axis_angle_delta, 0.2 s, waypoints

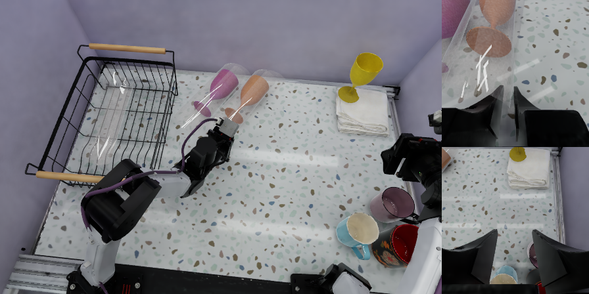R 290 -427 262, 85 -6 -52, -8 -100 -1, 56. L 441 -36 44, 82 -50 -29, -52 -85 -1, 15. Camera 5 -14 867, 44 1 -90, 1 -100 0

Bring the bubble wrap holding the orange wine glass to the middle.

right position: 0.0 0.0 0.0; gripper: 5.6
left position: -3.4 0.0 4.8; rotation: -0.27 -0.26 0.93 2.1; gripper: 0.0
